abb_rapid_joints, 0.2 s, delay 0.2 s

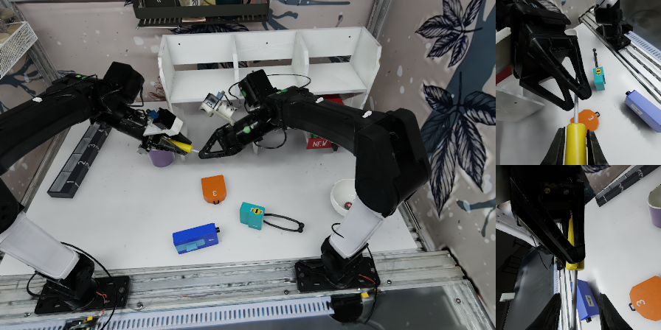R joints 31 88 70 -38 -58 -6, 233 -5 229, -17 88 -43, 76 -16 -63, 37. L joints -24 87 79 -60 52 87, 246 48 241, -12 -81 -58, -88 36 -32, 19. Camera -227 -69 712, 65 -5 -76, -8 -100 -1
T_ROB_R: MoveAbsJ [30.7,87.7,69.8,-38.2,-57.5,-6.3], vmax, fine, tool0;
T_ROB_R: g_MoveTo 36.9;
T_ROB_L: MoveAbsJ [-24.1,87.4,79.0,-59.7,52.0,87.5], vmax, fine, tool0;
T_ROB_L: g_MoveTo 18.6;

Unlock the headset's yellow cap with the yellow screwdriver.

T_ROB_R: MoveAbsJ [32.3,86.6,68.8,-36.3,-56.2,-2.5], vmax, fine, tool0;
T_ROB_R: g_MoveTo 35.7;
T_ROB_L: g_MoveTo 0.0;
